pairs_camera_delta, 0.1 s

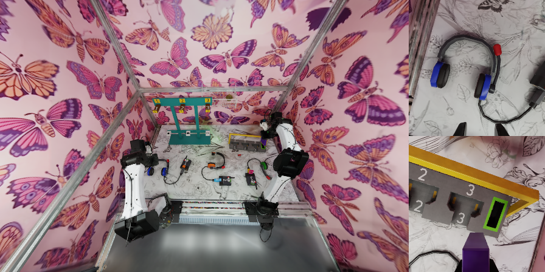R 457 12 873, 7 36 93, 98 -22 1, 17. L -321 162 723, -8 26 96, 97 -21 14, 23. Camera 872, -2 -63 -78

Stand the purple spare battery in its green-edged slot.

R: position x=+33 y=+6 z=+10 rotation rx=+5.1 ry=+12.4 rz=+8.4 grip=-15 | L: rotation rx=+0.1 ry=+0.0 rz=+0.1 grip=+1
